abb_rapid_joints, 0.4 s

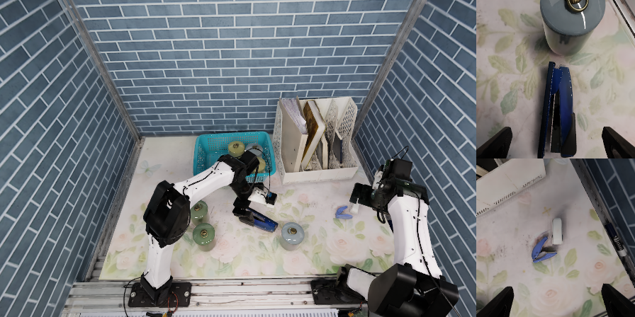R joints -25 66 61 -59 1 1, 244 -415 173, 37 -17 -91, -42 -91 0, 90. L joints -41 116 96 -62 29 73, 260 -28 106, -24 -44 -87, -90 44 2, 89. Camera -125 29 883, 63 1 -78, -1 -100 -2
T_ROB_R: MoveAbsJ [-24.5,66.2,60.8,-59.0,0.6,0.9], vmax, fine, tool0;
T_ROB_R: g_MoveTo 89.8;
T_ROB_L: MoveAbsJ [-40.7,115.6,95.8,-62.1,29.4,72.9], vmax, fine, tool0;
T_ROB_L: g_MoveTo 88.9;

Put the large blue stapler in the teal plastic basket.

T_ROB_L: MoveAbsJ [-43.2,118.1,90.4,-53.7,28.8,71.4], vmax, fine, tool0;
T_ROB_L: g_MoveTo 89.8;
